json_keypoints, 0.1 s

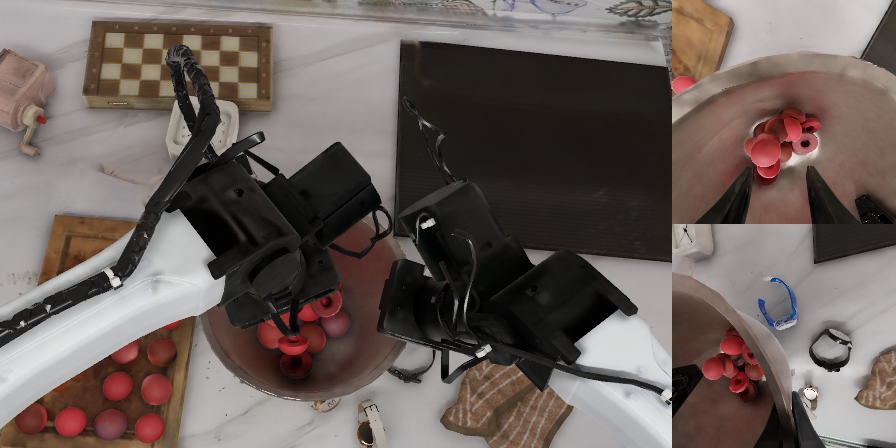R 232 -138 159, 30 26 -92, -18 -93 -32, 8. L 255 -24 162, 20 -13 -97, 34 -92 20, 46. Camera -4 -7 863, 42 -9 -90, -4 -100 8
{"right": {"points": [195.4, -168.3, 269.6, 234.3, -124.6, 163.9, 229.3, -150.6, 155.0]}, "left": {"points": [231.7, -8.3, 278.6, 266.5, -54.7, 168.4, 244.1, 6.0, 155.6]}}

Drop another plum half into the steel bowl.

{"right": {"points": [195.5, -168.4, 269.6, 233.7, -128.4, 162.7, 230.1, -147.0, 156.3]}, "left": {"points": [232.0, -6.9, 280.5, 266.5, -53.2, 170.0, 243.4, 8.7, 157.4]}}
